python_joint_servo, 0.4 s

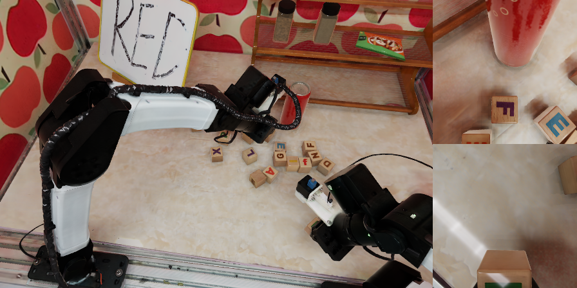R joints 41 43 28 -55 -2 -4, 120 -193 69, 24 24 -94, 71 -70 0, 29. L joints -46 114 80 -15 -5 -6, 373 -63 94, 52 -41 -75, -62 -78 0, 44. Camera -118 -8 695, 57 7 -82, 12 -99 0
right.servo_j([0.709, 0.751, 0.484, -0.961, -0.034, -0.076])
right.gripper.move(0.029)
left.servo_j([-0.807, 1.988, 1.397, -0.258, -0.085, -0.104])
left.gripper.move(0.044)

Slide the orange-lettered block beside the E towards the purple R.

right.gripper.move(0.018)
left.servo_j([-0.809, 2.034, 1.394, -0.238, -0.081, -0.109])
left.gripper.move(0.045)
